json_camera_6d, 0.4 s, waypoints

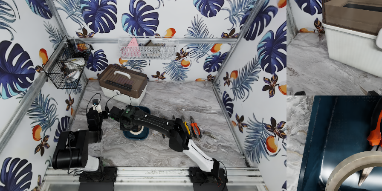R -88 198 861, -5 40 92, 100 -5 8, 11. L -280 70 904, -9 -61 79, 100 -7 6, 63. Camera 882, 1 -63 -78
{"right": {"position": [-0.088, 0.198, 0.861], "rotation": [-0.075, -0.917, 0.391, 0.996, -0.049, 0.075], "gripper": 0.011}, "left": {"position": [-0.280, 0.070, 0.904], "rotation": [-0.019, -0.790, -0.612, 0.996, -0.072, 0.061], "gripper": 0.063}}

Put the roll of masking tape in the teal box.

{"right": {"position": [-0.083, 0.217, 0.891], "rotation": [-0.077, -0.917, 0.391, 0.997, -0.068, 0.036], "gripper": 0.000}, "left": {"position": [-0.280, 0.070, 0.904], "rotation": [-0.020, -0.791, -0.611, 0.996, -0.072, 0.061], "gripper": 0.064}}
